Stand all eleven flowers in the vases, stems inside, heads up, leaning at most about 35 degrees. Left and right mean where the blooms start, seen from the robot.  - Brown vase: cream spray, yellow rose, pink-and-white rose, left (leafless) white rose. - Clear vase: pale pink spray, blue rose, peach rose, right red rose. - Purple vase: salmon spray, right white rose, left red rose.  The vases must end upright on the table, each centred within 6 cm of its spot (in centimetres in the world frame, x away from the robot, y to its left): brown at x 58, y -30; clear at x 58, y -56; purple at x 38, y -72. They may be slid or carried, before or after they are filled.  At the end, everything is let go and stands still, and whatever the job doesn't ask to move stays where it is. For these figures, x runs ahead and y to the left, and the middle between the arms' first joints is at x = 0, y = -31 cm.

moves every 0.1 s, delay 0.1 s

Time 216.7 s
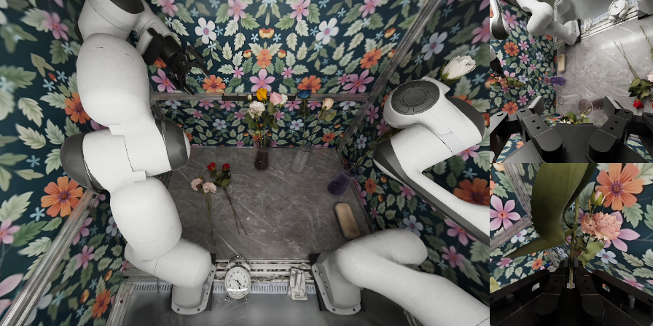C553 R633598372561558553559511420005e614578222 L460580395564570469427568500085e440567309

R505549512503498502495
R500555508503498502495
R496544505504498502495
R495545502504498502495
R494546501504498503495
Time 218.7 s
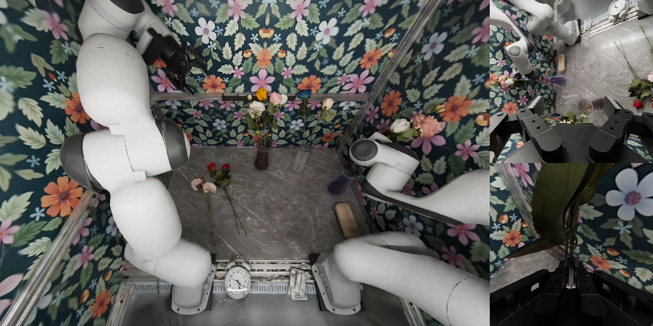C553 R638656377559567546559504419011e608564244 L460580395564570469427568500085e440567309

R493507506503498504507
R492505504503498504500
R491505503503498504500
R480490492502499503500
R470476480
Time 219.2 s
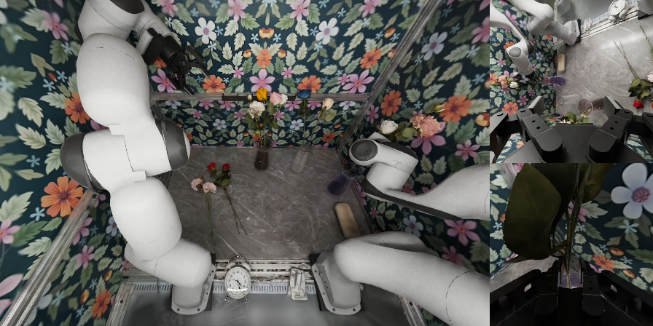C553 R638657379557567547559505420022e608564245 L460580395564570469427568500085e440567309

R460469474501498502524
R457466469500497500524
R460470467500496499521
R459477468499496499512
R457483471498495499500e521529462
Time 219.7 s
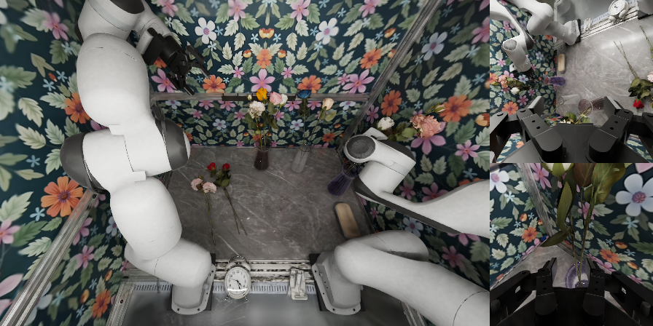C553 R624647376554567551562510422044e610569235 L460580395564570469427568500085e440567309

R454487474497494499500e522525471
R465492478497495499500
R465493479497495499500
R465493479497495499500
R462492479497494498500
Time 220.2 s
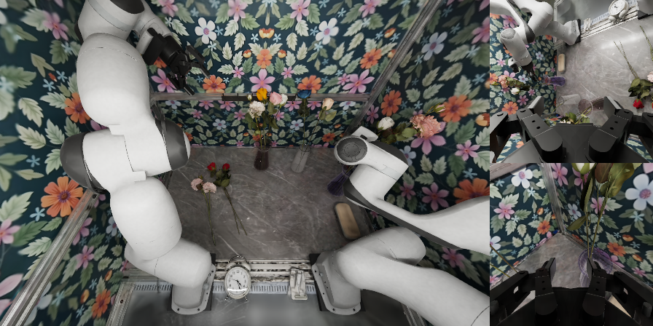C553 R609641373550567555567510427046e615574228 L460580395564570469427568500085e440567309

R468493481497495498500
R472494481497496498500
R477495483497497498500
R480495484497497498500
R483494485497498499500e513507497
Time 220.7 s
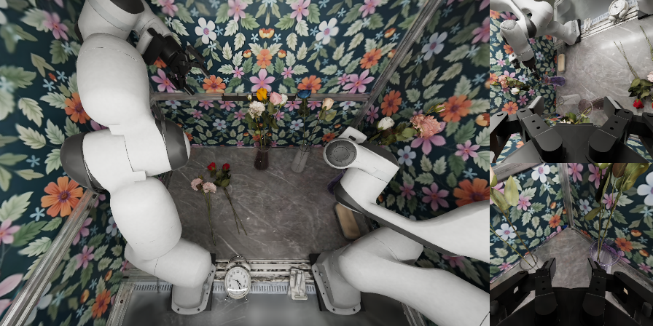C553 R596639370546566559572510432046e618575228 L460580395564570469427568500085e440567309

R487494486497498499500e513507498
R490494487497499499500
R492495488497499499500
R493496488497500499500
R493497488497500498500
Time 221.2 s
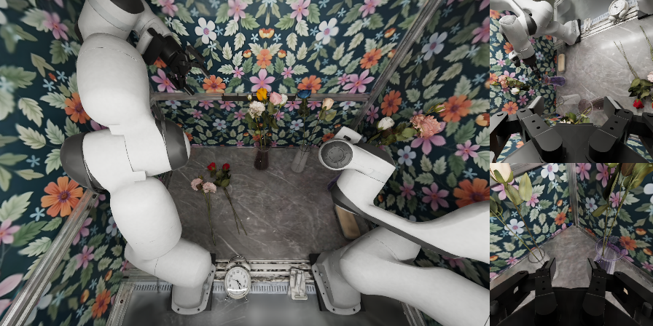C553 R590637369544567560575510434046e621576229 L460580395564570469427568500085e440567309

R493497488497500498500
R495497488497500498500
R498498489497501498500
R500499490497501498500
R502499490497501499500e506504498
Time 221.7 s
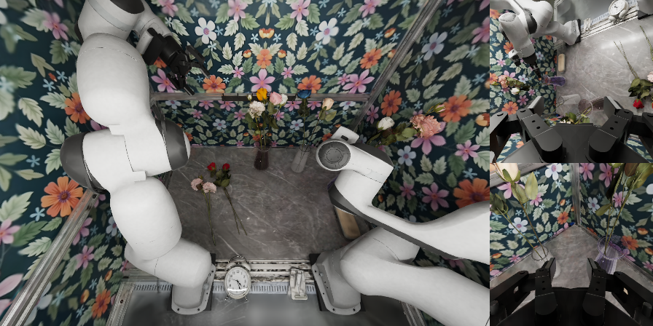C553 R587636369543566561576510435046e621576229 L460580395564570469427568500085e440567309

R502500490497501499500e506504498
R502500490497501499500
R501500491
R501499494
R501498496
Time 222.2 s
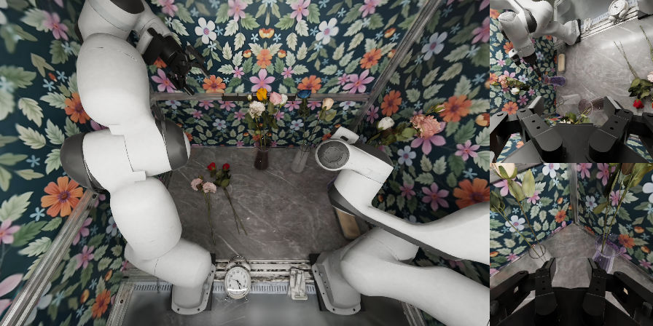C553 R587637367544567559575508434046e622576229 L460580395564570469427568500085e440567309

R501499498
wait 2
R500502500
R500502500
R501502500
R501502500
R501502500
hold
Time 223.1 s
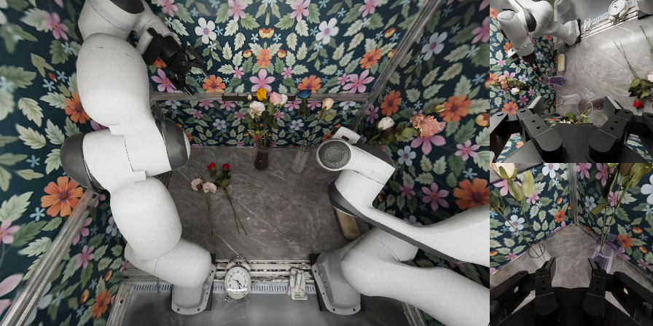C553 R587636366544568559575508435046e623577229 L460580395564570469427568500085e440567309

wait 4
R499499502e498498502
R495497505498499499500e496494506
R489494510496497499500e492487514
R481490516493495498500e486479525
R470486525490493497500e479470538
R459484533486491496500e471462551
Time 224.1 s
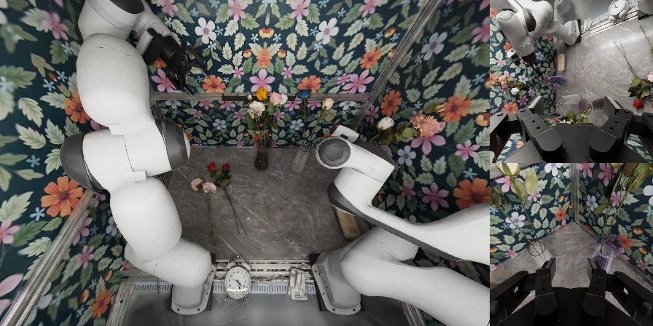C553 R586635367543569558577505437046e622575231 L460580395564570469427568500085e440567309

R447486540484489495500e464457565
R436490546481487495500e456455576
R426496551479485494500e448458586
R417503554477483494500e440463593
R408511556476481493500e432471598
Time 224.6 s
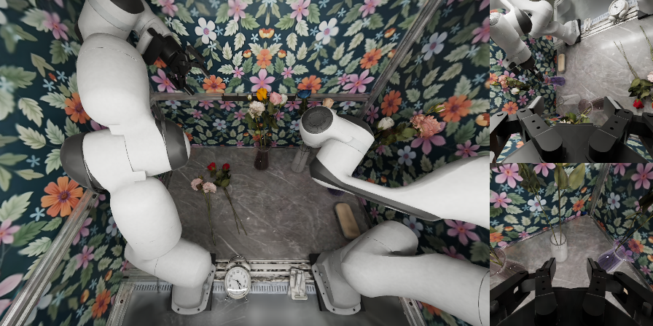C553 R568630378536578551587491452046e612564248 L460580395564570469427568500085e440567309

R399520556476480494500e426481602
R392530554475479494500e420493603
R386541550475477495500e417505602
R383551545475476496500e414518600
R415540534482483497500e435519575
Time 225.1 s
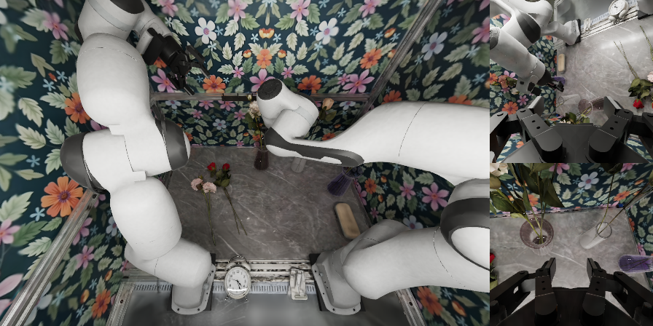C553 R532638392526589537596478483046e590559277 L460580395564570469427568500085e440567309

R415546530482483498500e436528570
R412552524481481499500e435537566
R402562518479477501500e431547567
R397572513479476502500e428558566
R400580508480477502500e429566561
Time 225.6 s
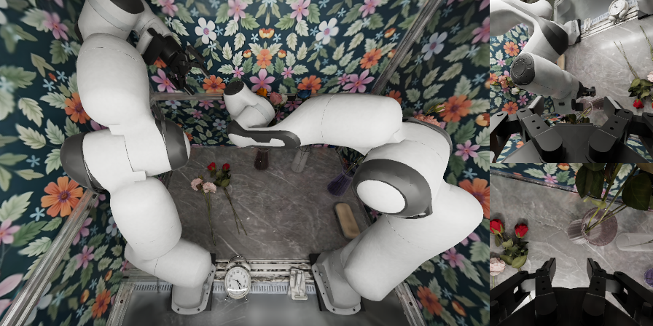C553 R499655398517596520597480515046e569567300 L460580395564570469427568500085e440567309

R407582504481478503500e433571555
R417579501483479504500e440572547
R428572498485481504500e448570538
R439563497487484504500e457565531
R450553496489487503500e465558524
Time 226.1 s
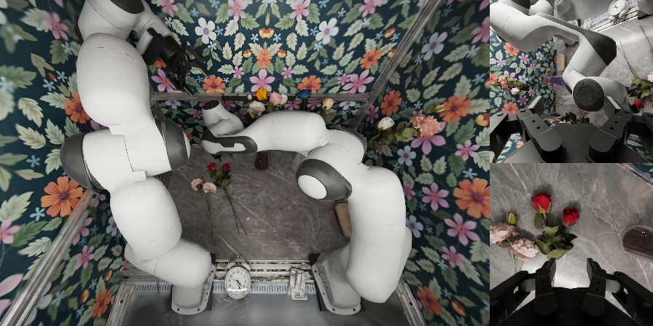C553 R469683395508600501589492544046e550586316 L460580395564570469427568500085e440567309

R461542498491490503500e472549518
R473530500494493502500e480538513
R484519503497496501500e487527509
R491511505
R494507504
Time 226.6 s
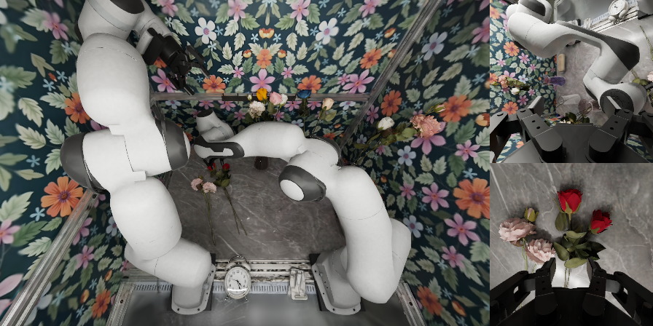C553 R458694393504600494584500554046e543598321 L460580395564570469427568500085e440567309

R496507503
R497508502
R497510501
R497510502
R497507502
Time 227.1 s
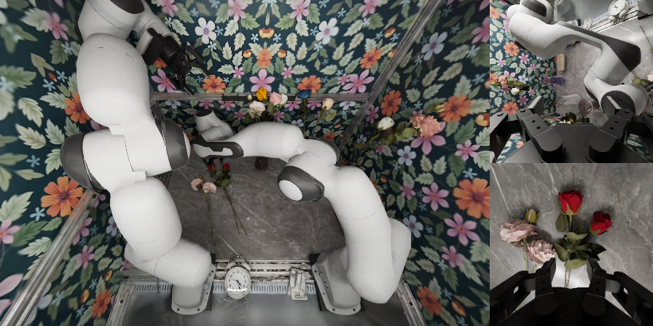C553 R458694393504600493584500554046e542599321 L460580395564570469427568500085e440567309

R498504501
hold
R500498500
R501497500
R502498500
